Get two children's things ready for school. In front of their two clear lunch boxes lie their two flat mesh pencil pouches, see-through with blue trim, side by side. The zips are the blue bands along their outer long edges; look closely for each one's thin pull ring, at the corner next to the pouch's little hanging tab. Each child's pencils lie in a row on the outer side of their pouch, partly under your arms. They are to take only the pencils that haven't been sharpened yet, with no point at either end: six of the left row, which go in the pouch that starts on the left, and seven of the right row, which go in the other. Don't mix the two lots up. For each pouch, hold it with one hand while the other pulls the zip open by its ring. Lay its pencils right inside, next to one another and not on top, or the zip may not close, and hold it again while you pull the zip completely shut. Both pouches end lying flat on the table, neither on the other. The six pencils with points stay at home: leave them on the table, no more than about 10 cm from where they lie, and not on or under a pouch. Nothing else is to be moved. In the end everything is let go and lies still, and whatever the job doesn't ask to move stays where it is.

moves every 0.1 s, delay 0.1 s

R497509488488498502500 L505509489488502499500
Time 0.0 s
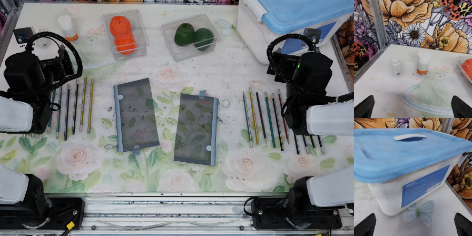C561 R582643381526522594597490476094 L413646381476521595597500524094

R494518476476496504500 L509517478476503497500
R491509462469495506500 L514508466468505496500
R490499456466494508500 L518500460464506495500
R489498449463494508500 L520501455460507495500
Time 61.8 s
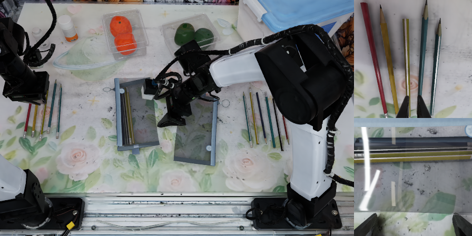C561 R489676351431572490484499599090 L408669353500600504599500510010

L495507496496499501500
L495507496496499501500
L496507496496499500500
L497504497
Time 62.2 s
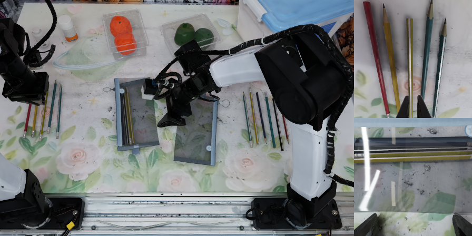C561 R489676351431572490484499599090 L407670353499600502599501510010

L499501498
hold
hold
hold
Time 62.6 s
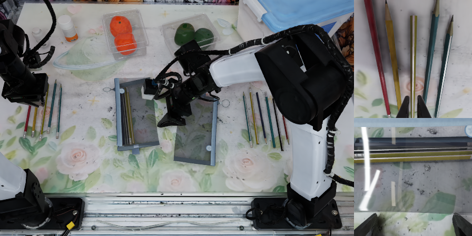C561 R489676351431572490484499599090 L407671353498600501599501511010

hold
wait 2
L499507503502500500505
L498513506504500501505
L499518504
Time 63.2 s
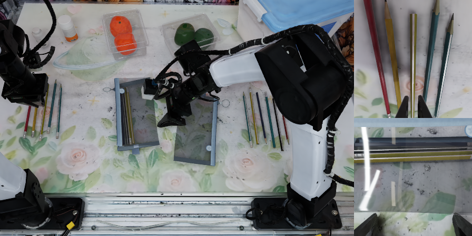C561 R489676351431572490484499599090 L407671353498600501599501511013

L500522499501500500500
L501520495498500500500
L501517494
L501512494
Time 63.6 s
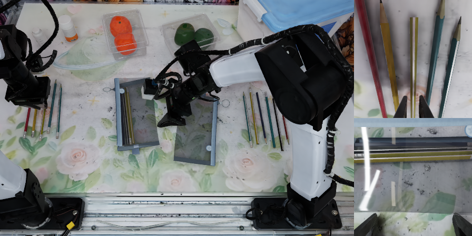C561 R489676351431572490484499599090 L406675353498600502599502511015

L501509494
L501507495
L501506496
L501506495
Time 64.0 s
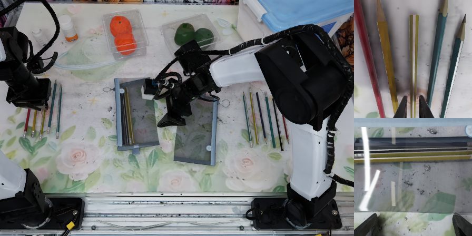C561 R489676351431572490484499599090 L407677353498600502599502511015

L501506495
L501505496
L501503498
hold
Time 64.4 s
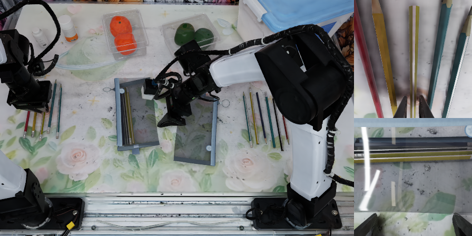C561 R489676351431572490484499599090 L407678352498600501599502511015

hold
hold
hold
L500500500499500499485
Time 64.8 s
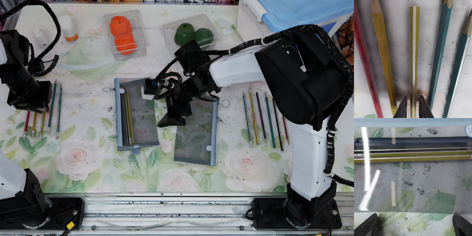C561 R489676351431572490484499599090 L407678352498600501599502511015

L500500500499500499485
L500500500499500499494
L500500500499500499495
L500500501500500500495
L504489498499500497495
L508478495497499495495
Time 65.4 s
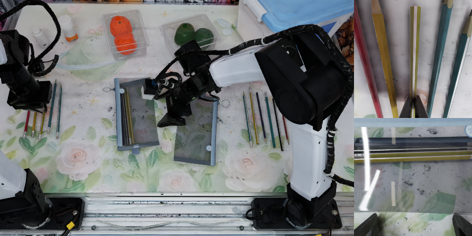C561 R489676351431572490484499599090 L407678352498600501599502511006

L526473497500499484495
L543471501505498474495
L560470503510498463495
L570467505513497457495
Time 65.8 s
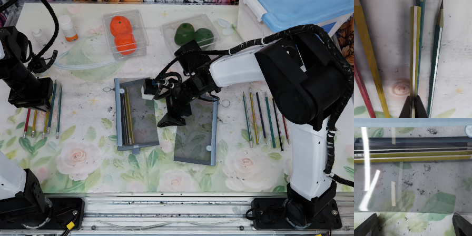C561 R489676351431572490484499599090 L413674351511599500599489511006

L576470504514497453495
L578474503514497452495
L576479503514497452495
L575480505515498453495
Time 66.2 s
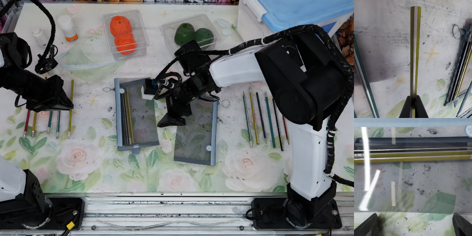C561 R489676351431572490484499599090 L432670350550586509585450512006

L563484506513498460495
L551487507511498467495
L541494511509498480495
L537503511506498489495
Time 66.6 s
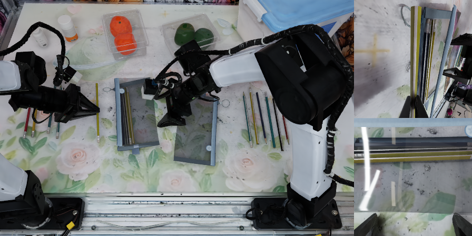C561 R489676351431572490484499599090 L450671348575565516564424510006

L534505509504499494495
L530505508503499495495
L521504506502499495495
L514505503502500496495
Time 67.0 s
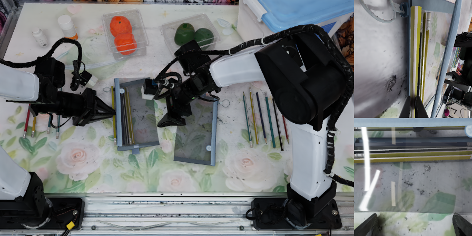C561 R489676351431572490484499599090 L459674348578561515560421509006

L507503500501500496495
L505501498501501497495
L504498497501501497495
L504497497501501497495
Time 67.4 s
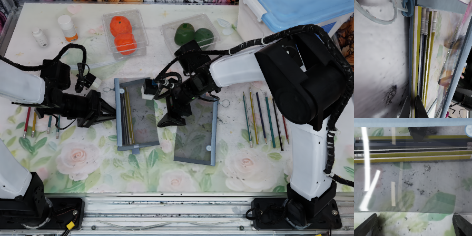C561 R489676351431572490484499599090 L461677349578561515560420510006

L504497498501501497495
L504497498501501497495
L504497498501501497495
L504497497
L503497497
L503497498
